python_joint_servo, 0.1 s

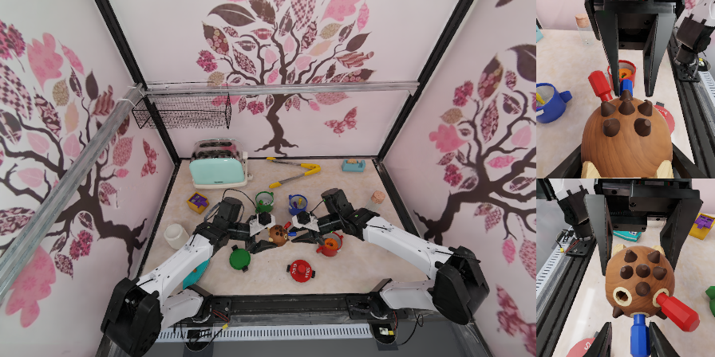R joints 34 75 50 -24 -50 -43, 189 -22 185, -8 87 -48, 99 10 2, 33. L joints -29 65 40 -18 50 35, 191 56 181, 6 -89 -45, -100 -7 0, 64. Camera -139 68 879, 65 0 -76, -2 -100 -1
right.servo_j([0.597, 1.310, 0.868, -0.421, -0.878, -0.758])
right.gripper.move(0.033)
left.servo_j([-0.502, 1.139, 0.694, -0.318, 0.872, 0.610])
left.gripper.move(0.064)

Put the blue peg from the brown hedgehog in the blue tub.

right.servo_j([0.596, 1.324, 0.867, -0.406, -0.850, -0.743])
right.gripper.move(0.034)
left.servo_j([-0.502, 1.139, 0.694, -0.318, 0.871, 0.610])
left.gripper.move(0.023)
